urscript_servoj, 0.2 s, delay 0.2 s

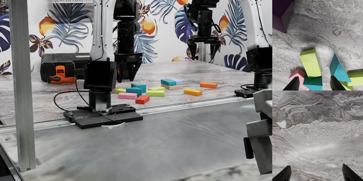R joints -1 110 86 -62 1 13, 371 -316 83, 5 -1 -100, -25 -97 0, 81. L joints -41 100 67 -58 0 -52, 229 113 57, -2 2 -100, 21 -98 -2, 50. Camera -1104 759 360, 87 -45 -23, -46 -89 0
servoj([-0.0156, 1.9138, 1.4960, -1.0889, 0.0170, 0.2224]) # right
rq_move(28) # right
servoj([-0.7130, 1.7476, 1.1668, -1.0085, -0.0012, -0.9087]) # left
rq_move(115) # left

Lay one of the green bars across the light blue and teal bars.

servoj([-0.0093, 1.9275, 1.5154, -1.1452, 0.0071, 0.2291]) # right
servoj([-0.6850, 1.7248, 1.0640, -0.9044, 0.0048, -1.0739]) # left
rq_move(117) # left
